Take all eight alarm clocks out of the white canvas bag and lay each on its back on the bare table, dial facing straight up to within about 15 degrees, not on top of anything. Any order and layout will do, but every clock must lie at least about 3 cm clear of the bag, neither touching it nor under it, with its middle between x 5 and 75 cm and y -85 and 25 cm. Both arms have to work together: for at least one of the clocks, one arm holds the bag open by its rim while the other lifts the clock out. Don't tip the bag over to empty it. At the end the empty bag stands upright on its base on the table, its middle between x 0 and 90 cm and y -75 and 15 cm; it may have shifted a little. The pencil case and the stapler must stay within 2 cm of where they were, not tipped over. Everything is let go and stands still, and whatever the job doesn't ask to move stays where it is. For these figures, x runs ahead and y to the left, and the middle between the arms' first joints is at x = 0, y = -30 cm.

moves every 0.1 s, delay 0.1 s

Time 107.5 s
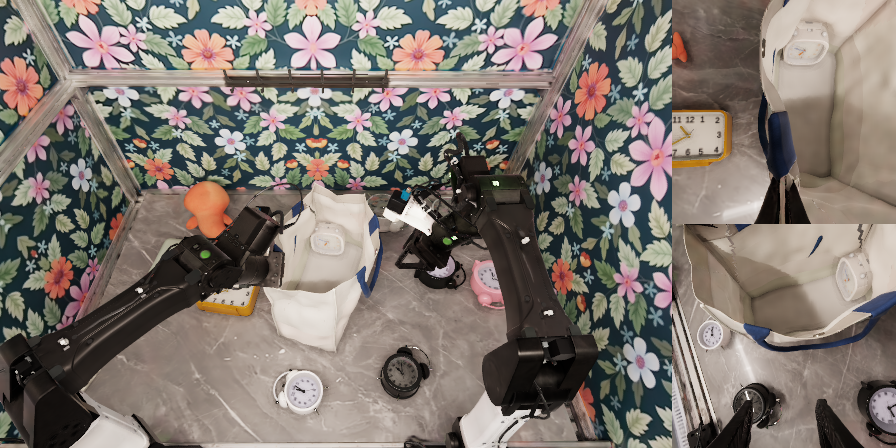C550 R530658359445583513539512591046 L467674361521581555597486482003

R449494563525490478506
R455518563527489477509
R460532565529487477506
R472538561529488480509
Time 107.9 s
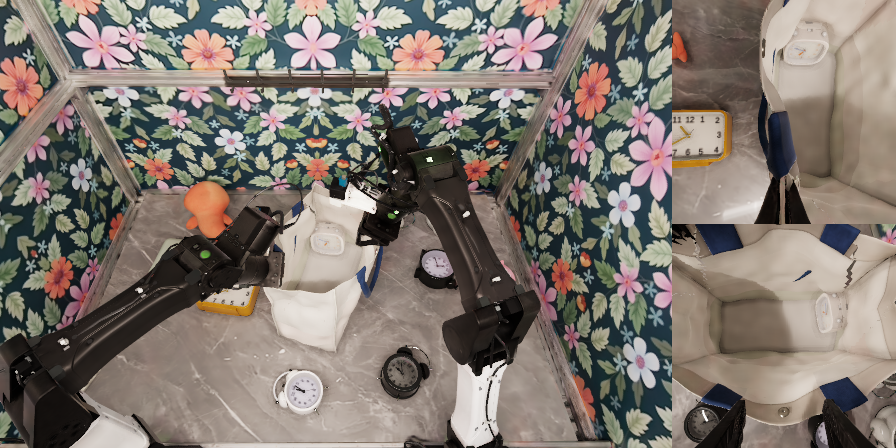C550 R512661373461590519523490597056 L467674361521581555597486482003

R477537561530487484506
R483533558529488488505
R483528557529489492500
R482524556528489494500
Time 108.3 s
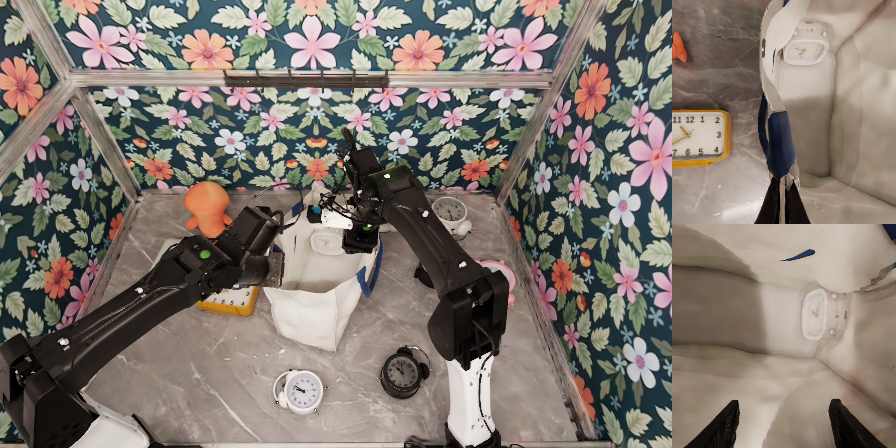C550 R508679383476593528505473596065 L467674361521581555597486482003

R481524555527489496500
R480522554526489497500
R481521551525489497500
R482506542522492499500
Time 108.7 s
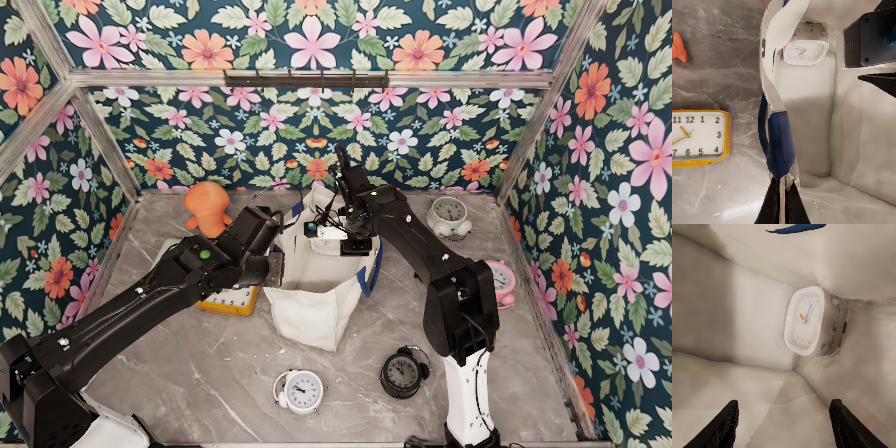C550 R506695393481590538489459591065 L467674361521581555597486482003

R484493534518495502500
R486483526516498504500
R487481522513499504500
R488483519511500504500
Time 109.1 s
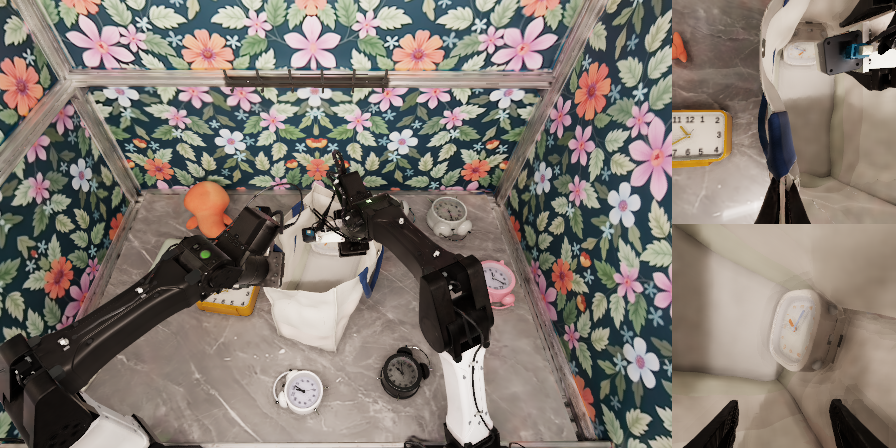C550 R505697397481588543484454587065 L467674361521581555597486482003

R489483517510500504500
R489484516510501504500
R491485514508501504500
R494488511506501503500
